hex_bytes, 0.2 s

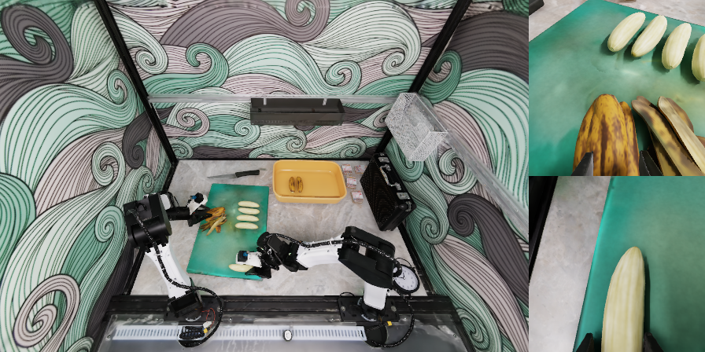R -60 864 267, -73 68 -5, -5 3 100, 33. L -251 847 505, 80 50 33, 39 -1 -92, 30. Camera 892, 0 76 65, 100 0 0

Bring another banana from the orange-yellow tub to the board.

8E6802731801809801A498BB808794800800800AC1
